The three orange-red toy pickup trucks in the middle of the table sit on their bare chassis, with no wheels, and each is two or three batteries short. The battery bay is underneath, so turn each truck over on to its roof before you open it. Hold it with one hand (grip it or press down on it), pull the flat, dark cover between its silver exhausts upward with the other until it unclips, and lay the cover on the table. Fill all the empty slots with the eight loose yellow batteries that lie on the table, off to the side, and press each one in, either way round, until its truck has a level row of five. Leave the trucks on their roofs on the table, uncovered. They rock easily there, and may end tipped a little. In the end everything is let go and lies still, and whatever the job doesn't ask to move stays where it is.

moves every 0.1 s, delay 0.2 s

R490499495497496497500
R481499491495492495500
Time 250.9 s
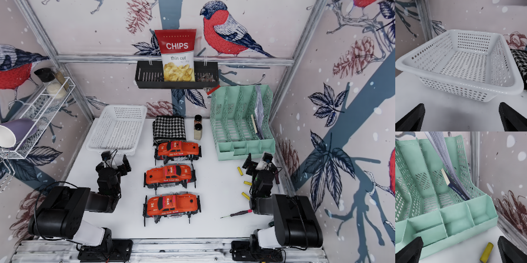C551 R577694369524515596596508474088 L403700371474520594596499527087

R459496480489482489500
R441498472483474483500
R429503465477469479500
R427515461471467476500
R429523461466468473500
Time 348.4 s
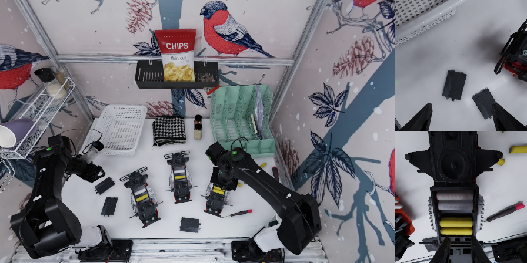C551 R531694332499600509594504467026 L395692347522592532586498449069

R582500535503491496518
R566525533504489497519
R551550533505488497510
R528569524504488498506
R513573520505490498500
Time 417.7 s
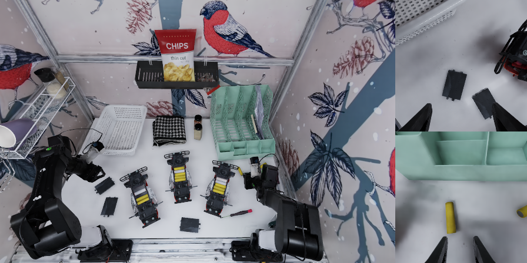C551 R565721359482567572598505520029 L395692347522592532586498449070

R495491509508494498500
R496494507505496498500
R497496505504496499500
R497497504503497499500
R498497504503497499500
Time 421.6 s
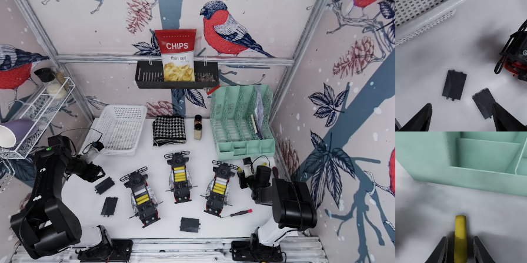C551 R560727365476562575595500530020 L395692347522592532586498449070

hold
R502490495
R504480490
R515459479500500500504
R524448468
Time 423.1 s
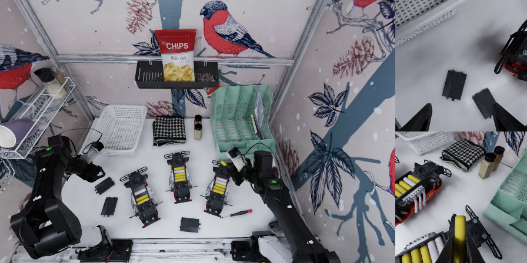C551 R530685348440558556567497574014 L395692347522592532586498449070

R418505476498467500500
R417504478500467501500
R417504479501466501500
R416504479502466502500
R415504478502465503500
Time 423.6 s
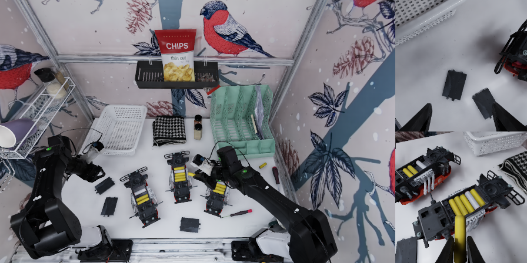C551 R496688338424562520527502596014 L395692347522592532586498449070

R416506476502464503500
R418508475501464502500
R422511473500464501500
R437517473499468500500
R451524473497472498500
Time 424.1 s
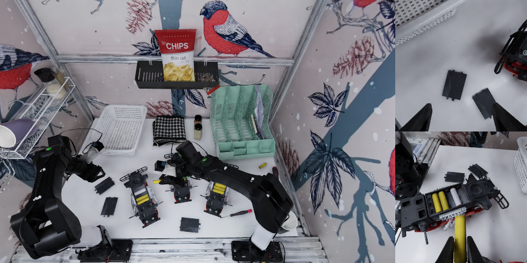C551 R460689331420559487483498598014 L395692347522592532586498449070

R477529478496479497500
R493530483495484496500
R504524487495489496500
R505516490495493497500
R504511492496495498500
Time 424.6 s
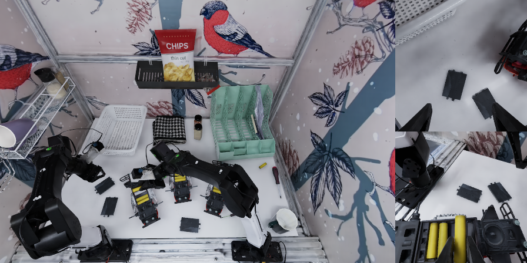C551 R443694326426559467457495590014 L395692347522592532586498449070

R504509493496496498500
R504510494495497497500
R504510494495497497500
R503509495496498497500
R503508497497498498500
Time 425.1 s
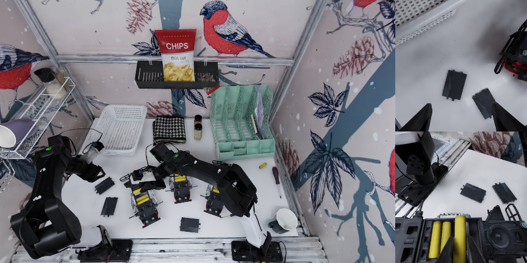C551 R444696324428559464453496588014 L395692347522592532586498449070

R502504499
hold
hold
hold
hold
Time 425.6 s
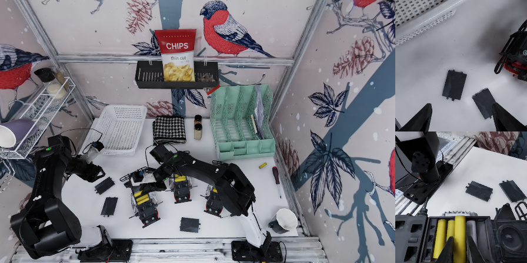C551 R444698323430559461451500587014 L395692347522592532586498449070

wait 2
R500502501
R501504502
R501505502
R501507501
R500506500
R500506500
R501505500
R501505500
R501505500
R501505500
R501506500
R501506500
R501504499
R501502500
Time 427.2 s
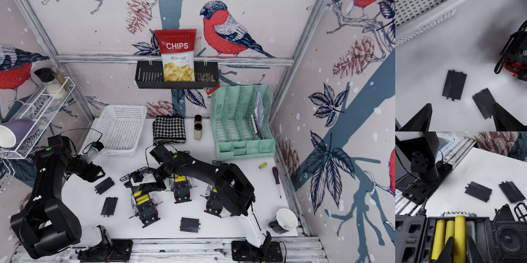C551 R444699323429559461451499587014 L395692347522592532586498449070

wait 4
R501499501
R501499502
R501499502
hold
hold
hold
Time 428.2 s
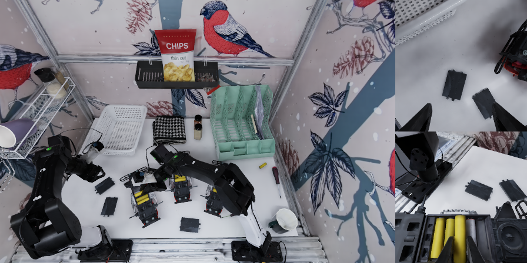C551 R444699324429559461451499587014 L395692347522592532586498449070

hold
R500500500
R500502500
R500502500500501499514
R500502500500501499508
R500498500
R500495500
R497494498506501488495
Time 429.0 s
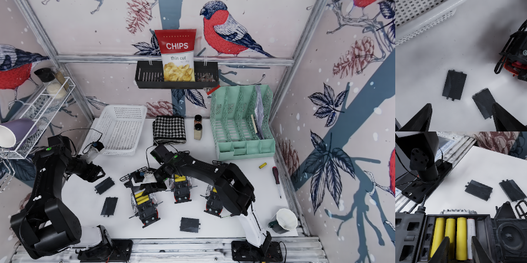C551 R444699324429559461451499587023 L395692347522592532586498449070

R494494497512501478495
R493495498518501469500
R498505490519501461500
R509517489513502466490
R520525494507503473490
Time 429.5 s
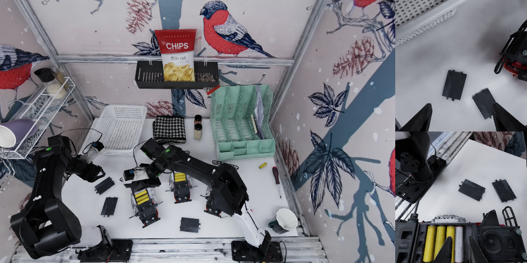C551 R437692325440574470450494587017 L395692347522592532586498449070

R527525498503503480495
R519517503503503488500
R511513504503502493500
R507512504503501495500
R507515504503501495500
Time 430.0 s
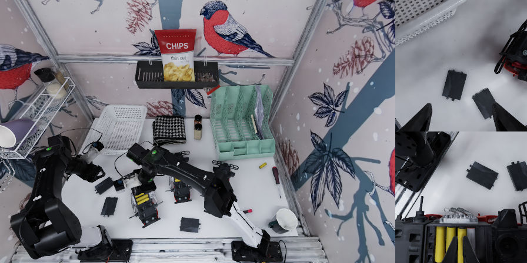C551 R441698321456586474450501587004 L395692347522592532586498449070

R506519505503501495500
R510527504502502492500
R513530504502502490500
R516534505502502488500
R518535506503503486500
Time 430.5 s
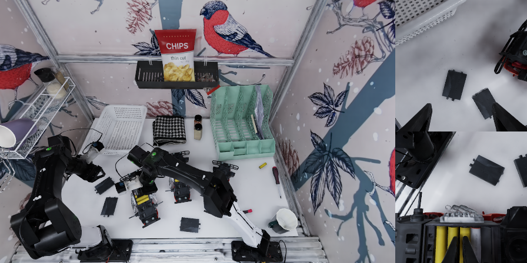C551 R441701320458586472449504586004 L395692347522592532586498449070

R517533506503503487500
R517533506503503487500
R516533506503503487500
R516533506503503487500
R516533506503503487500
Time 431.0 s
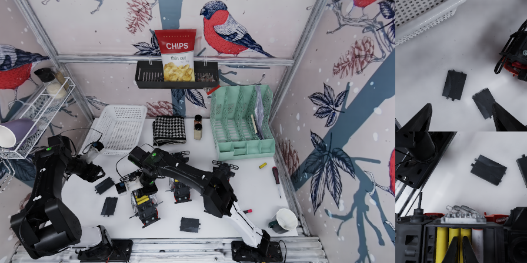C551 R442701320458586471450504586004 L395692347522592532586498449070

R516533506503503487500
R516533506503503487500
R516533506503503487500
R512519505504502490500
R508506503504502493500
R504498502505502497500
R500491501505502500500
R500482502505502500500
R501473503505502499500
R514461509506512500500
R527458512505522500500
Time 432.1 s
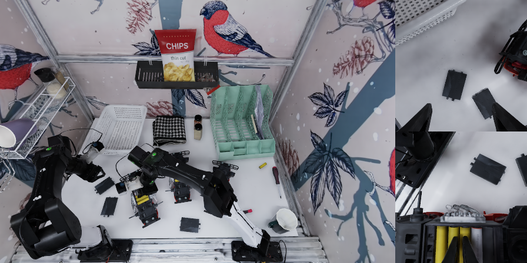C551 R441699321457586473450502587004 L395692347522592532586498449070

R555472519505534498500
R568469530508542502500
R573470542511548506505
R570473549513550509505
R568479549513551508506
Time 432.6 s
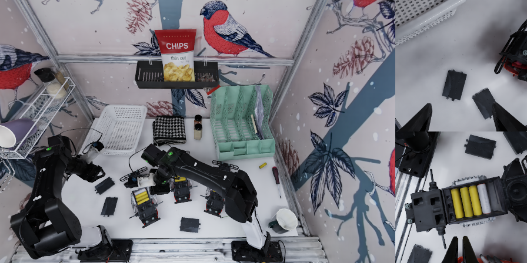C551 R464692324457589489481503598005 L395692347522592532586498449070

R569484547513550507500
R572485547512550506506
R575484546512550506500
R577484546512551506507
R579485544512550505505
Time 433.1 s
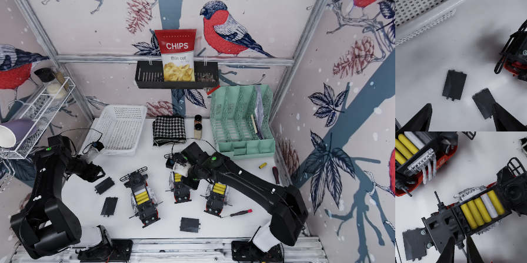C551 R490690336456588521533494594013 L395692347522592532586498449070

R581487542512550504506
R583489541512550504500
R585490539512550504507
R586491538512549503505
R585492537512549503507
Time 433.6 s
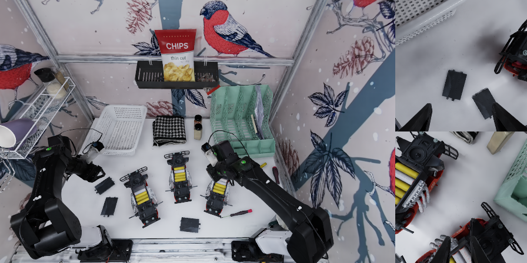C551 R521689350475584549581490558022 L395692347522592532586498449070

R585493536512549503500
R586497534513549502500
R586501534512549501500
R585513532511548501500
R584520531511549500500
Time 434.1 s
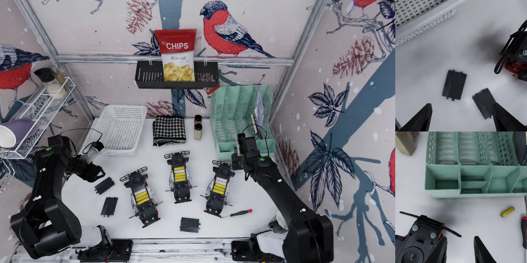C551 R554690363506580560600491502030 L395692347522592532586498449070

R580530528513549500500
R576537525513549499500
R561543520514546498500
R548543516514544497500
R530531511514535496500
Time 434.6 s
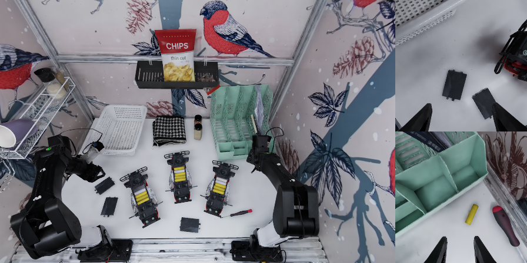C551 R586710373539580546582492444030 L395692347522592532586498449070

R521518507514528496500
R514500506513520495500
R512491505511514494500
R509489503508510494500
R508490502506507494500
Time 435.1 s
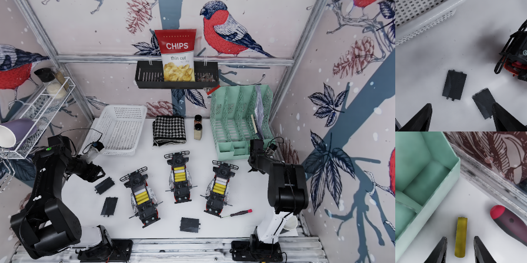C551 R592722375550578538564497423030 L395692347522592532586498449070

R506491502505506494500
R506492501504505494500
R505493501503504495500
R504495500502503496500
R503497499501502497500
